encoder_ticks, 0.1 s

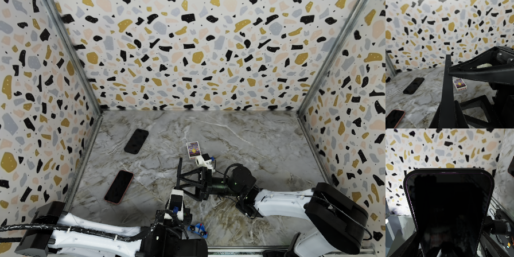R joints 52 90 35 60 -35 95, 183 84 247, 6 99 8, 0 8 -100, 74. L joints -94 66 41 -38 -89 -57, 150 101 252, 100 -7 0, -7 -99 -10, 9. Camera -138 62 889, 65 -1 -76, 0 -100 1
2641,3069,2448,2735,1645,3123,74,983,2794,2515,1612,1030,1399,9

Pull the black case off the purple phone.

2662,3088,2490,2719,1645,3122,46,967,2806,2524,1659,1091,1387,0
